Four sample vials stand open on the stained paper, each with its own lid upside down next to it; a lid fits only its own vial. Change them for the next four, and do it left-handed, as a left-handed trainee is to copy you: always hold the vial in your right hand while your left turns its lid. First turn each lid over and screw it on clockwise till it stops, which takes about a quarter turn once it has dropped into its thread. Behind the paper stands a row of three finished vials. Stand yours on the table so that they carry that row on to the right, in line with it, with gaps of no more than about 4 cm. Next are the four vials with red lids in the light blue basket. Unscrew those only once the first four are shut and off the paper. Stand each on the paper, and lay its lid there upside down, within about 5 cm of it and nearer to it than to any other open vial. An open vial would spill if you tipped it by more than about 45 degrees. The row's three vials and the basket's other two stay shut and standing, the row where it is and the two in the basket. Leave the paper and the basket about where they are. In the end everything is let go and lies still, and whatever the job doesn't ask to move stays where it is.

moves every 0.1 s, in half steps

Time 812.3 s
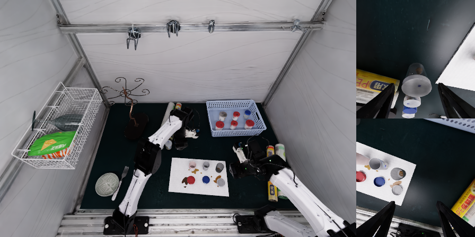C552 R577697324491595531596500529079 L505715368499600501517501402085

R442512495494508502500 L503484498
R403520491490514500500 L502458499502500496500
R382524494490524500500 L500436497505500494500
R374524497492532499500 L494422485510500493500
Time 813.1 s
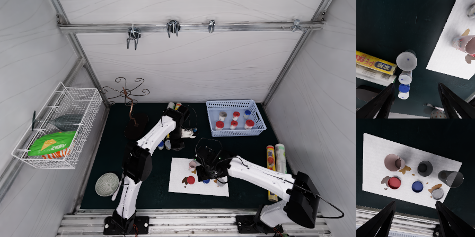C552 R537705319494598518598502518075 L500700359505600507518506402085

R385526494493536497500 L447424467538488440500
R415522495495530496500 L430444479542480418500
R447518494496524495500 L430446496548478399500
R485512493497518492500 L435442502554478387500
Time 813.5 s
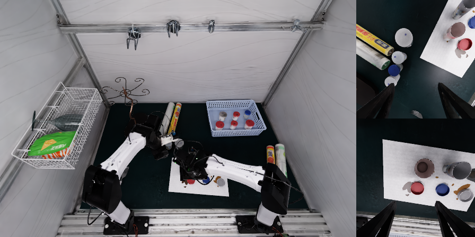C552 R520708319494599516600505507074 L482697348535591522539507408085

R505508494499512491500 L443434506560482381500
R514508495499508491500 L451426503564486383500
R515508497499504491500 L450420499564490387500
R513508498499502491500 L468416501558498409500
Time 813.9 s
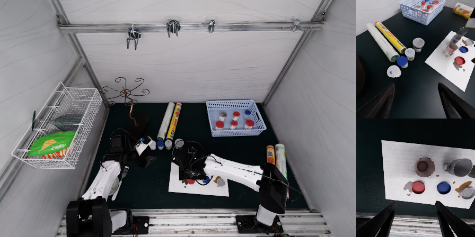C552 R520708319495599516600504503074 L467696345567556550561498421085

R512508496500502493500 L481416501551504431500
R510508497500502493500 L502420506544512458500
R509506499 L510434503534512475500
R507506500 L510446503526510489500
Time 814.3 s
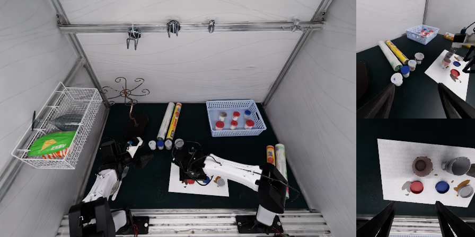C552 R521708318498599515600502502074 L465690345576532556560495420085

R504504499 L506462501519508496500
L504472499515506497500
L502476499513504498500
L500480500512502499500
